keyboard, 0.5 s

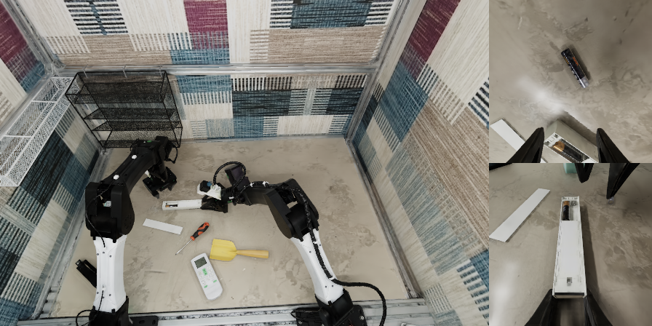R -165 879 512, -88 47 -4, -5 -1 100, 28. L -321 841 543, -10 99 -1, 72 8 69, 51. Camera 891, -1 78 63, 100 1 0

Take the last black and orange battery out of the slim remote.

R> x28 L> d13 r1 s22 k1 e20 l2
